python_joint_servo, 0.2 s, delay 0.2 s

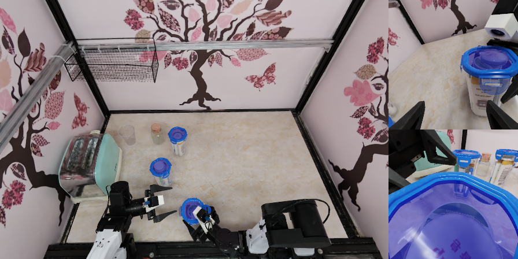R joints 88 108 23 71 40 7, 121 66 87, 67 71 -20, 73 -68 4, 76. L joints -1 38 6 -3 69 51, 158 145 137, 27 -94 -20, -93 -20 -31, 79. Camera -124 55 875, 64 0 -77, -2 -100 -1
right.servo_j([1.540, 1.887, 0.395, 1.231, 0.706, 0.129])
right.gripper.move(0.076)
left.servo_j([-0.016, 0.656, 0.103, -0.044, 1.212, 0.882])
left.gripper.move(0.079)

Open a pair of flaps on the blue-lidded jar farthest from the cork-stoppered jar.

right.servo_j([1.506, 1.924, 0.432, 1.267, 0.813, 0.143])
right.gripper.move(0.064)
left.servo_j([0.020, 0.703, 0.107, -0.066, 1.268, 0.867])
left.gripper.move(0.080)
